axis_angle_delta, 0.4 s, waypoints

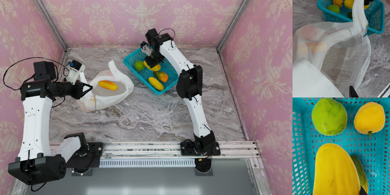R 475 -61 122, 24 15 -96, 63 -78 4, 42. L 227 239 259, 51 -54 -67, -53 -81 25, 20. Camera -164 -15 872, 48 -1 -88, -1 -100 1

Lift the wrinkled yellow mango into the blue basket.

right position: 0.7 1.7 -5.1; rotation: -0.74 0.53 0.42 2.8; gripper: 3.7
left position: 0.0 0.0 0.0; rotation: 0.50 -0.43 -0.75 0.4; gripper: 1.1
